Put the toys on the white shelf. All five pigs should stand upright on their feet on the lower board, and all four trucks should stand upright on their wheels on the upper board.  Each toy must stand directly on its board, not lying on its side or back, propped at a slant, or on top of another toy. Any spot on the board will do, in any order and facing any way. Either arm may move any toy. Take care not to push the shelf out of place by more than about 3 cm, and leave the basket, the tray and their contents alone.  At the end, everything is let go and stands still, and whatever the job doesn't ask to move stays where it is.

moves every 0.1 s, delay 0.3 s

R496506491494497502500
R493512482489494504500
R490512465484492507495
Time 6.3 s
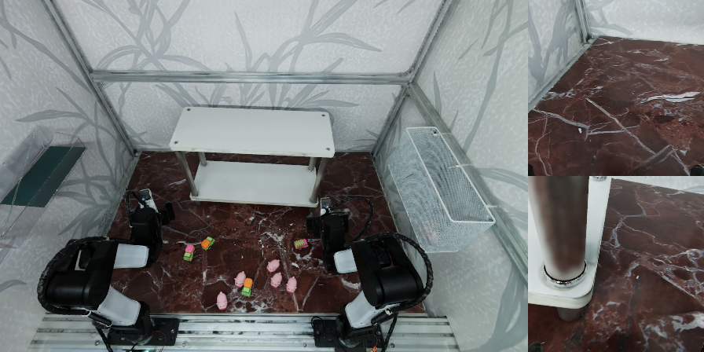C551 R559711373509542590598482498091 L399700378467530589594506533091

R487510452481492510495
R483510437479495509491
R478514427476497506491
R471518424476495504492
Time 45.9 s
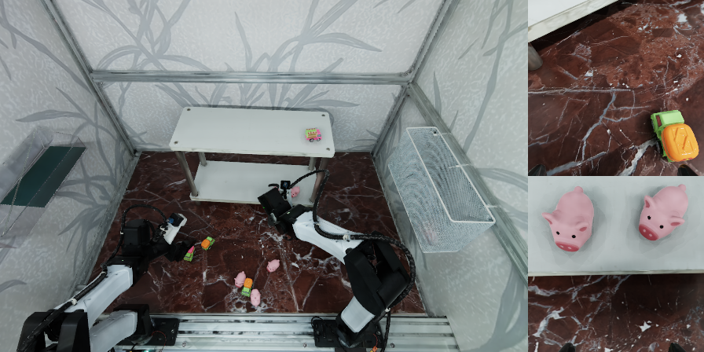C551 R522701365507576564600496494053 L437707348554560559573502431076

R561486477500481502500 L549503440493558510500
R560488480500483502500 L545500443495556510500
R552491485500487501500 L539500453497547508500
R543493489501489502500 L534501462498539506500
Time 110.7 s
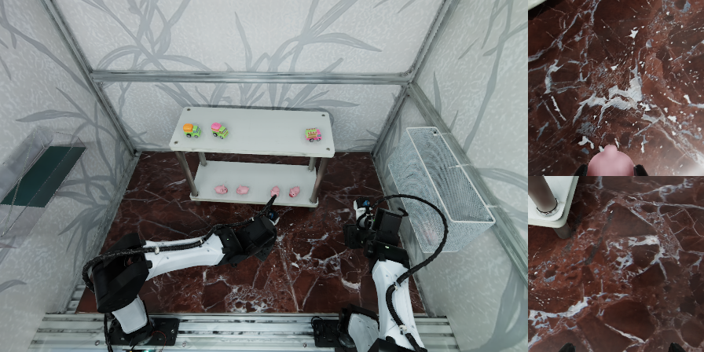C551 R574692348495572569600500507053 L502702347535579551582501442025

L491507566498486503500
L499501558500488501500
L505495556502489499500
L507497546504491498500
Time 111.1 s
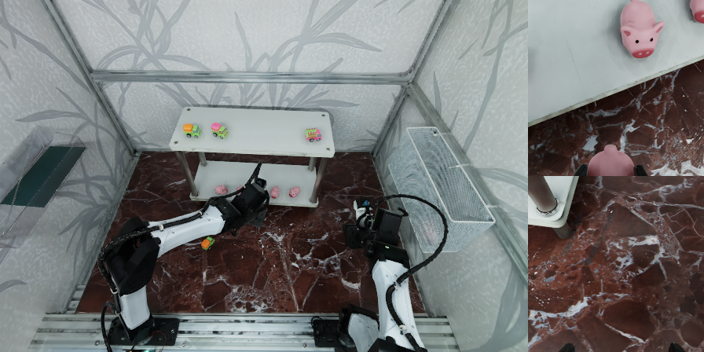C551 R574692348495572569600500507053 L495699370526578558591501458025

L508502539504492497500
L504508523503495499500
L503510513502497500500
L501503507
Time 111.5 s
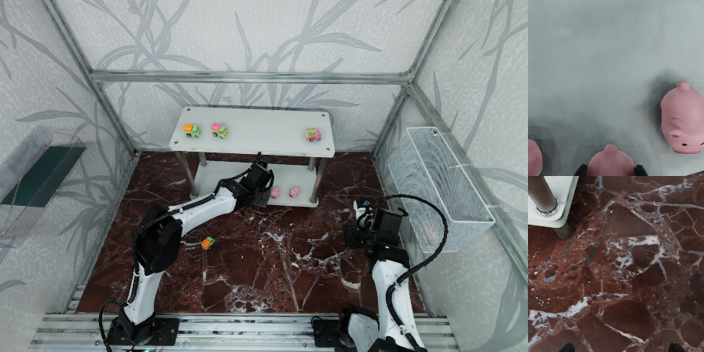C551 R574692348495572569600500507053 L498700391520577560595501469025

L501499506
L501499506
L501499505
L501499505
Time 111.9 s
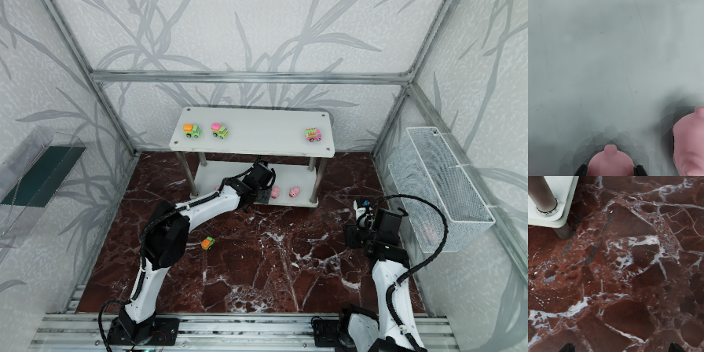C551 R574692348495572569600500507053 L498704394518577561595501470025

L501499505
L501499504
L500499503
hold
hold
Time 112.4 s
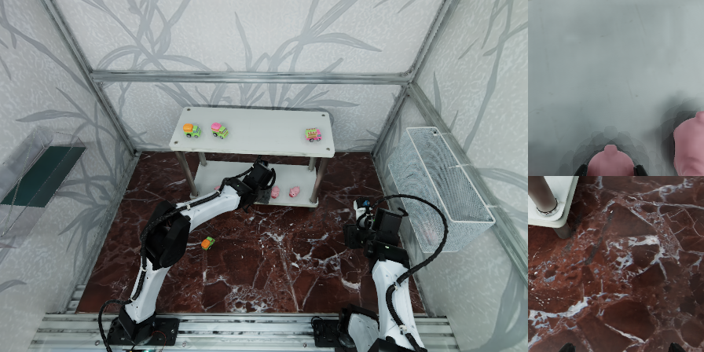C551 R574692348495572569600500507053 L498704395518577562596501471025

hold
hold
R495498502502501500507 L500499500500500500528
R491496503503503500507 L500499500500500500528
R471496505507498500508 L498494495501498499516
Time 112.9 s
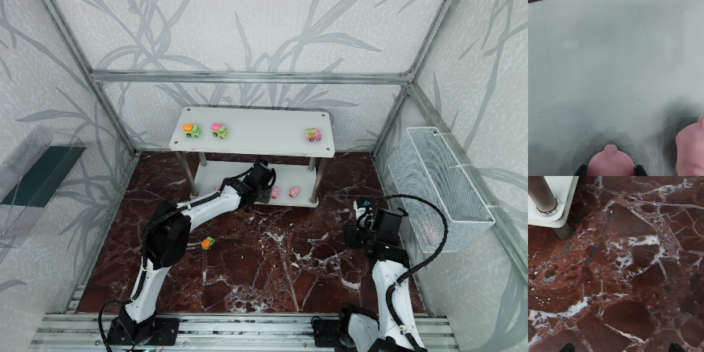C551 R574692348495572569600500507053 L498704395518576562596501472025

R453497506510492500505 L495489491502496498500
R433501505512486501507 L489477476505494497500
R424502506513483503505 L483464463508492496500
R417501506514482505507 L472451455514490494500
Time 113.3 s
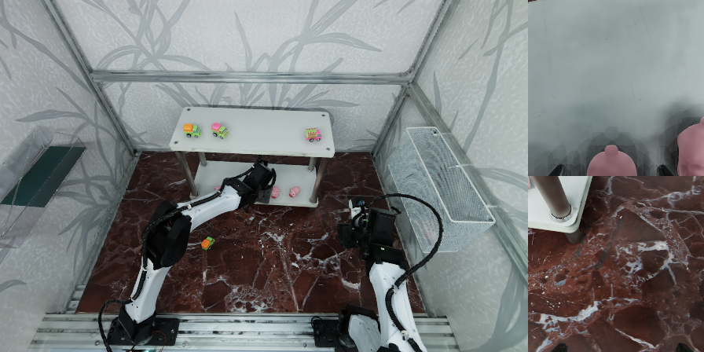C551 R568692348492570571599500511062 L498704395517576563596501473052

R416499507515482506505 L467445454519489492500
R413498506514482507505 L451460457514495494500
R411497505514481508500 L439475461508500497500
R410496503513481509500 L429486466503505499500
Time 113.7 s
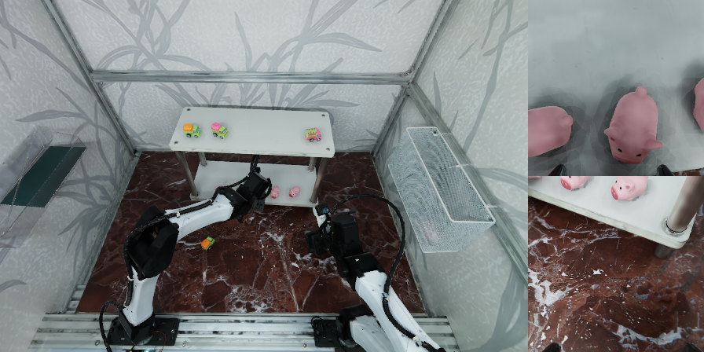C551 R540695347472564571593500537071 L490700384512573567598502480052

R409496501513480510500 L422491470500507500500
R408495499512481510500 L423495470499509500500
R405490500512480512500 L427500467498512500500
R404484501512481513500 L430504466497513500500
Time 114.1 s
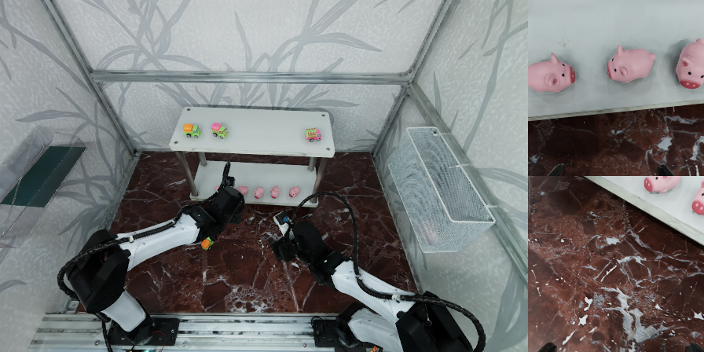C551 R511702345451560563579500562075 L468693371510569572599501485052

R405485500511482513500 L431507465495514500500
R418489499509485511500 L433507467494512500500
R430494499507488509500 L436508468494511500500
R453497502505493506500 L446508472494509499500
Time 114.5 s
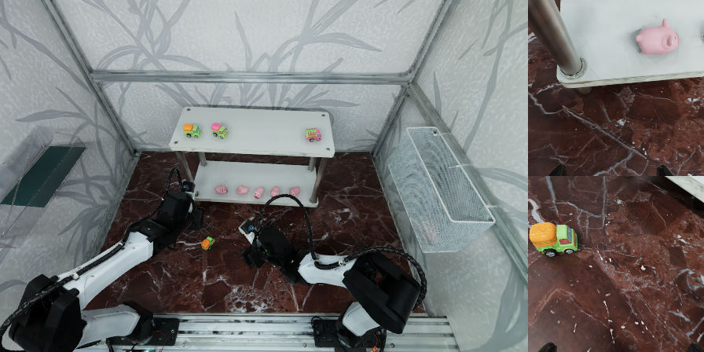C551 R483708342436557552563500578075 L438692364510569571599500485052

R468500504503496504500 L456507476495507499500
R482497503503498503500 L472505483497505499500
R488494502503498503500 L481499489500502499500
R490491501503498504500 L495496495502503499500
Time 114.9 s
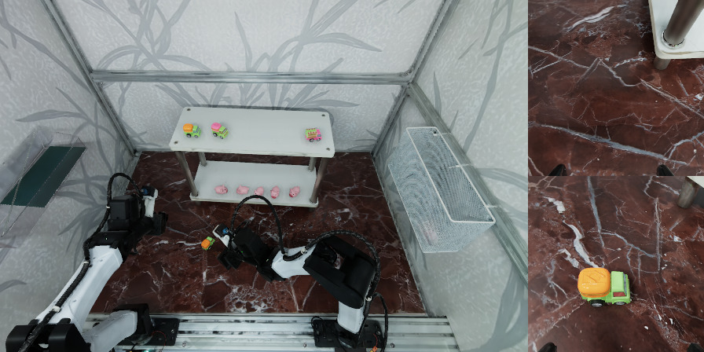C551 R464711342428553546554500584075 L410692359506572569600501491052

R490491500503498504500 L503495497503504499500
R490491501503498504500 L507495498503505499500
R491492500503498503500 L508495499503505499500
R492492500502498503500 L508495498502505499500
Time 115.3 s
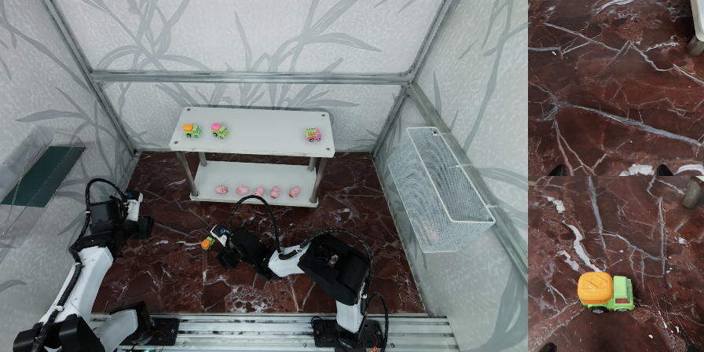C551 R463713342428553545553500585075 L401693356503574567600500495052

R495494500 L508495499502505499500
R497497500 L507496498502504499500
L505498499501503499500
L503500499
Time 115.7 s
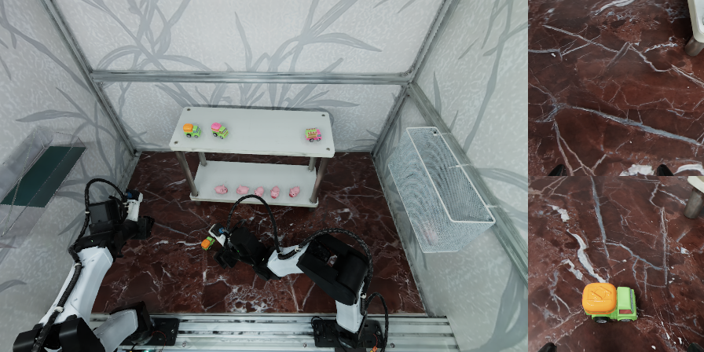C551 R461711343426550545552499585075 L401692356504573568600500493052

L502503499
L500503499
L500503499
L499503499
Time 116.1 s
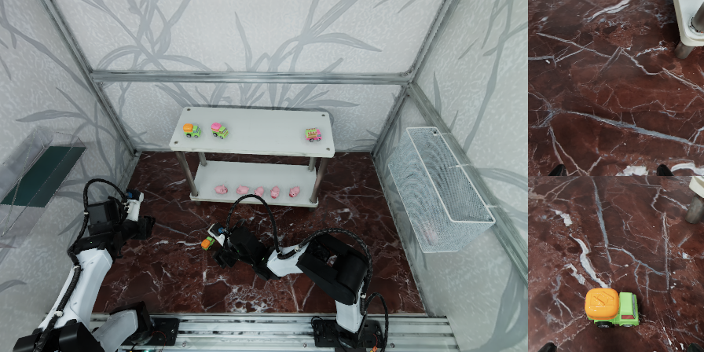C551 R460710343426549545552500586075 L403691356507572569600500490052

L499502499
L499503499
L500502499
L500502500
L500502500
L500502500
L500502500
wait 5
R495502501500499500500
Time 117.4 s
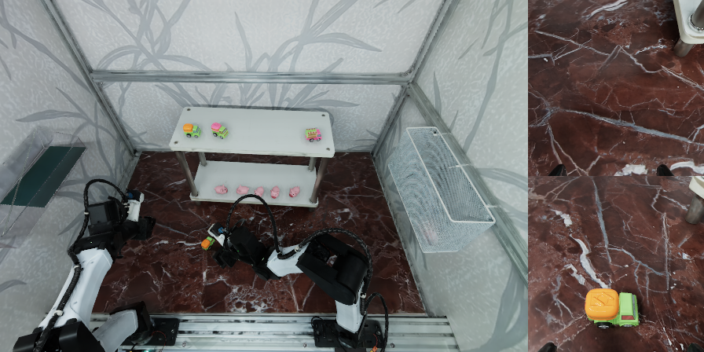C551 R460710343426549545552500586075 L403692355507572569599499490052

R489503503500497501500
R481512508
R476520512501499500500
R477521513
R480519511
R486509508502500501500
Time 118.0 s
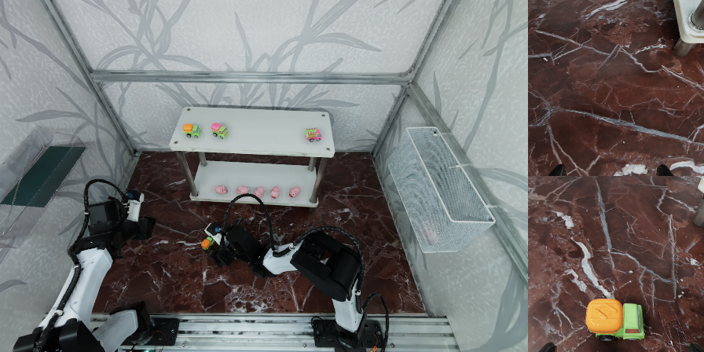C551 R456713344425550543550500587075 L403692355507573568599499490052

R489503507
R494498505502500502495
R497498503502500502495
R499498501501500501491
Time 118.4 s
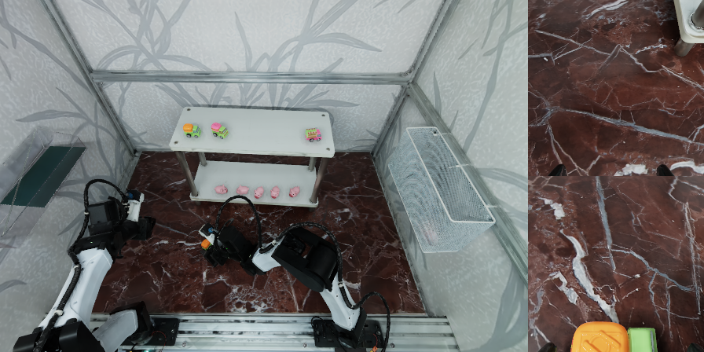C551 R450721347425551542550500587075 L403692355507573568600500490052

R500499501501500501491
R500499501501500501491
R500499501501500501491
R500499501501500500491
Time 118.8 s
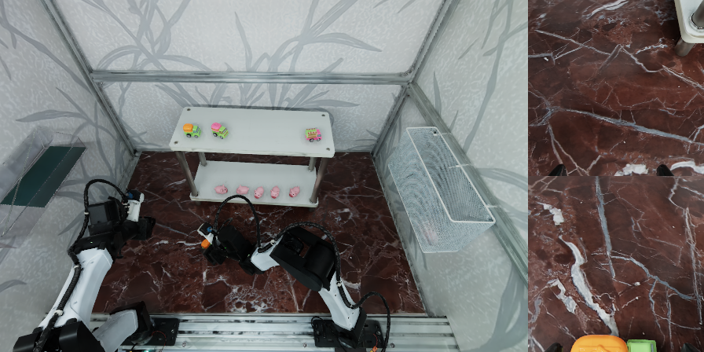C551 R449720348425550543550500587065 L403692355507573568600500490052

R500500501501500500491
R501501500500501500491
R501501500500501500491
R501501500500501500491
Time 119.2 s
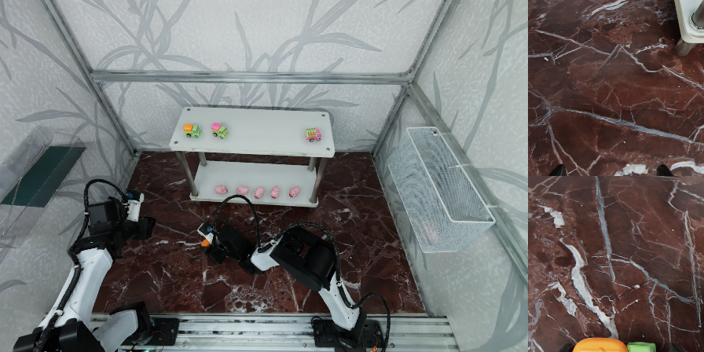C551 R449720348425550543549500587052 L403692355507573568600500490052

R501501500500501500491
R501501500500501500495
R501501500500501499495
R506501500498502496495
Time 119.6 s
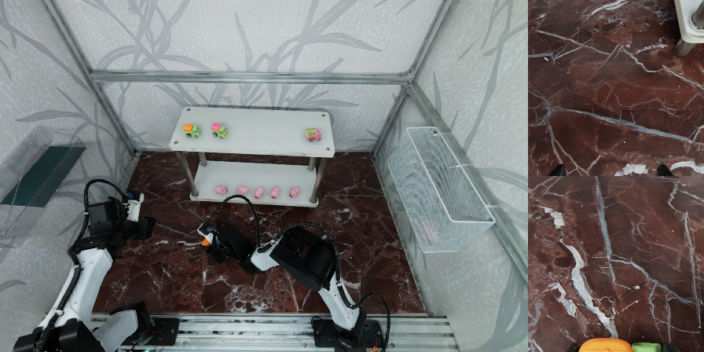C551 R449720348424549543549500587046 L403692355507573568600500490052

R511500499496504493506
R521483502495508492500
R531465505494512491500
R541443509495516493500
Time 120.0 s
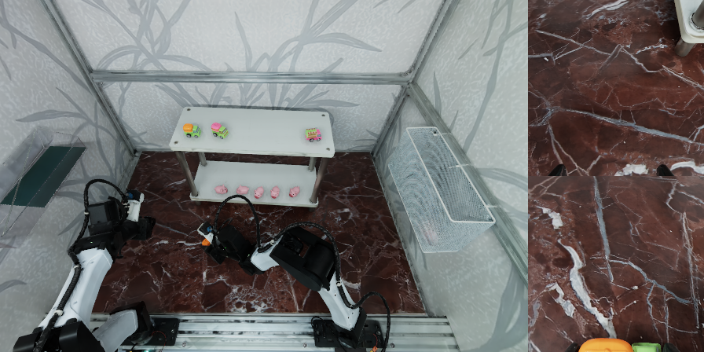C551 R449720348425549544550499587046 L403692355507573568600500490052

R548427513496519495500
R553424515497522495500
R557427517496523494500
R557427517496524494500
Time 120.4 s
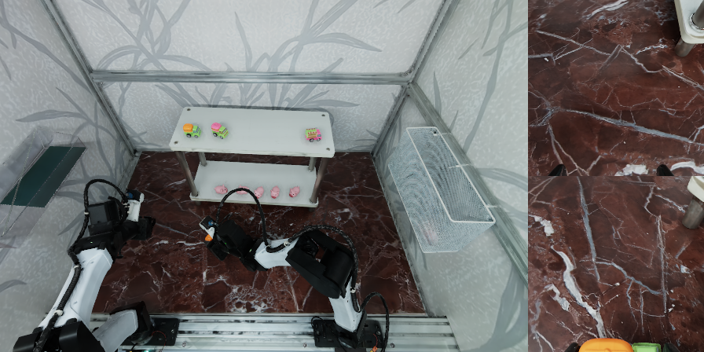C551 R455708349431554549557499582046 L403692355507572569600500490052

R558427515496524494500
R560427513496523494500
R561428512496523494500
R562429511496523494500
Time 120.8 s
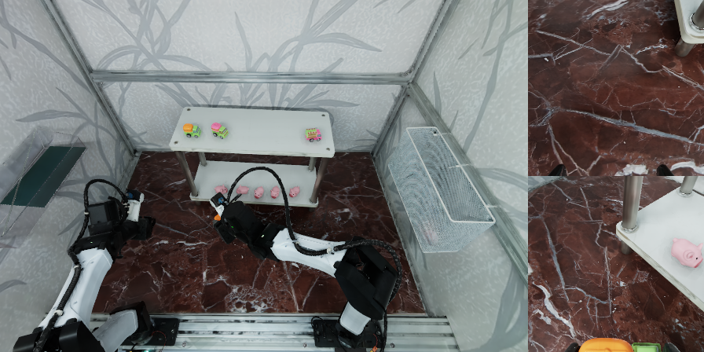C551 R467682354442553562572498569046 L403692355507572569600500490052

R563429510496522494500
R563431510496520494500
R563433511496519494500
R560442520495517494500
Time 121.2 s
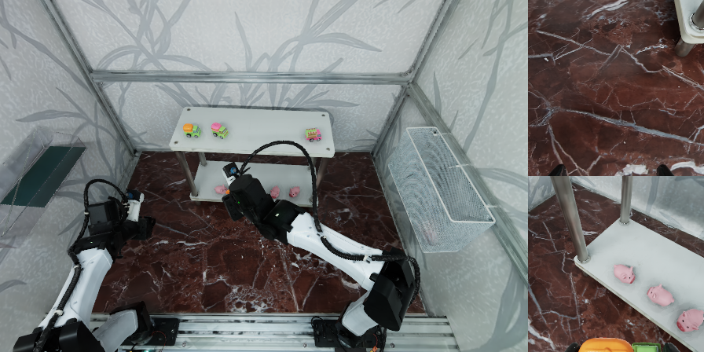C551 R479656360456553573585497553046 L403692355507572569600500490052

R555454528494515494500
R552470545496515496500
R548478557499514499500
R541496560501512501500
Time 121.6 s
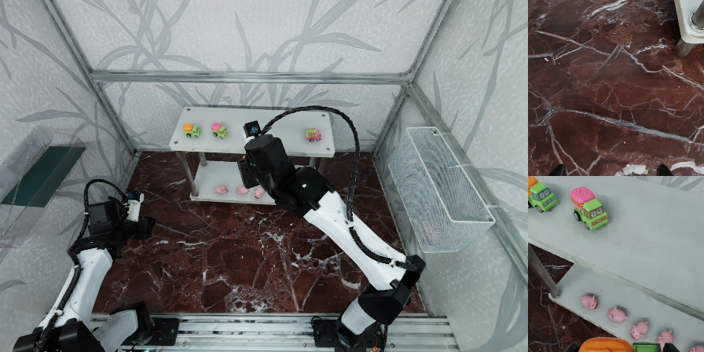C551 R494626368468548582593499537046 L403692355507572569600500490052

R533507560503511503500
R522524542501507501500
R513528530502504501500
R508529513499501499500
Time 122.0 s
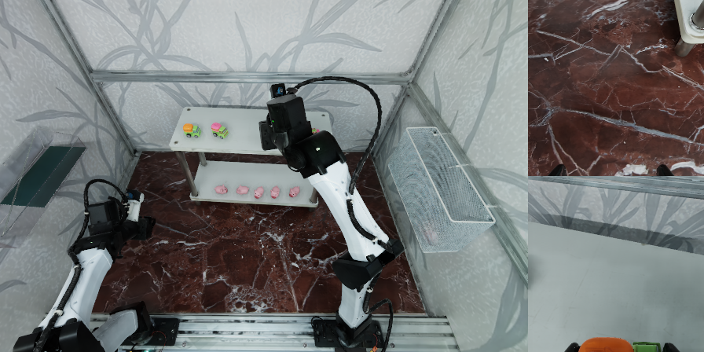C551 R507617386481545587598500521046 L403692355507572569600500490052

R509517500498500499500
R511495492
R511495491
R510495492
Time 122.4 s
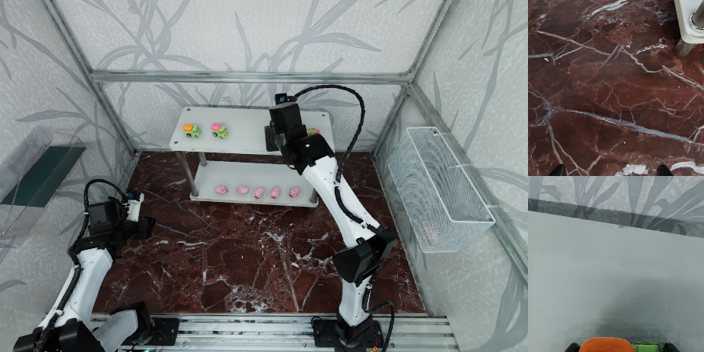C551 R512633399489550586599498514046 L403692355507572569600500490052

R509495492
R510495492
R509495492
R506495493
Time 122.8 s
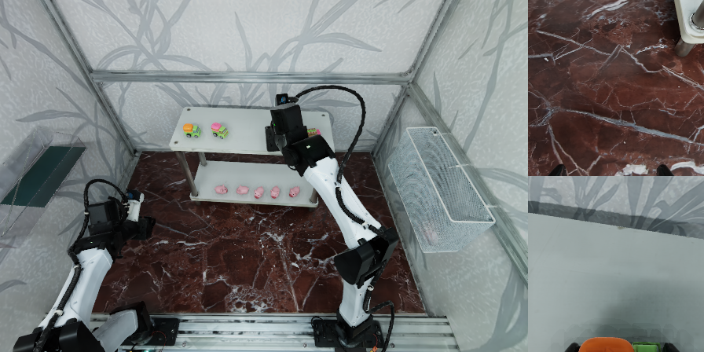C551 R513633399489549586599499514046 L403692355507572569600500490052

R503496496
R500499498
hold
hold
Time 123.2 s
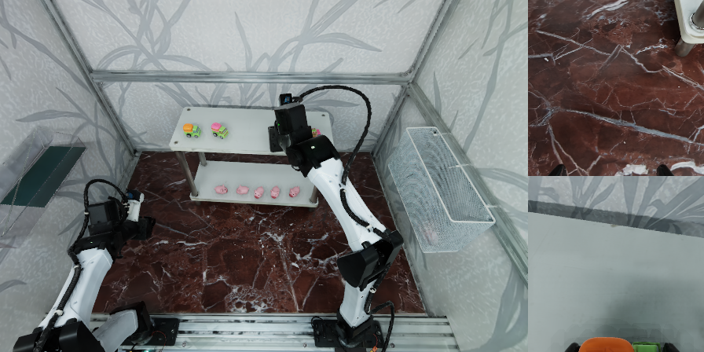C551 R515632397489549586599499514046 L403692355507572569600500490052

hold
hold
R499500501501500501524
R499500501501500501524
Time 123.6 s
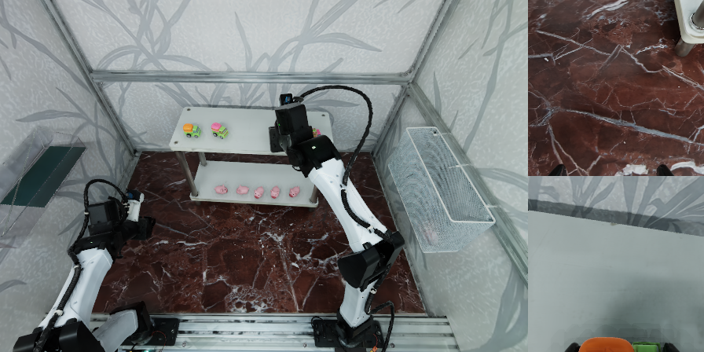C551 R515632397489550586599499514046 L403692355507572569600500490052

R499500501501500501515
R499497501
R499495501
R500496501
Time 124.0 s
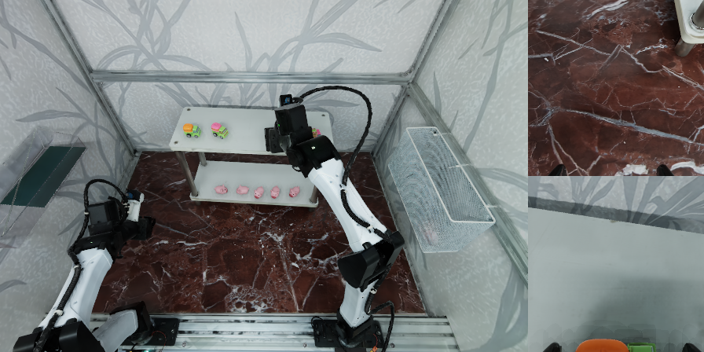C551 R515633397489550586599498514069 L403692355507572569600500490052

R503497494499501499500
R507499486496502497500
R510487474496503497500
R514474464497505498500
